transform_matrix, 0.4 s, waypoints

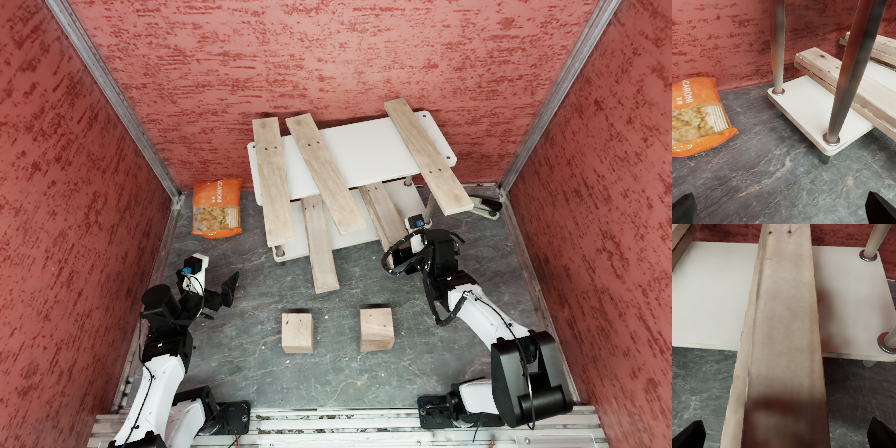R 394 -214 149, 78 24 -58, 30 -95 0, 91. L 314 280 190, 89 -37 -27, -38 -93 1, 93. Camera -99 -18 1005, 56 0 -83, -3 -100 -2
right matrix: 0.548 0.297 0.782 0.394 0.174 -0.955 0.241 -0.214 0.818 0.003 -0.575 0.149; gripper: 0.091
left matrix: 0.255 -0.376 0.891 0.314 -0.090 -0.926 -0.366 0.280 0.963 0.013 -0.270 0.190; gripper: 0.093

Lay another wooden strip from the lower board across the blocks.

right matrix: 0.543 0.275 0.794 0.452 0.154 -0.961 0.228 -0.198 0.826 -0.001 -0.564 0.133; gripper: 0.093
left matrix: 0.255 -0.376 0.891 0.314 -0.091 -0.927 -0.365 0.280 0.963 0.012 -0.271 0.190
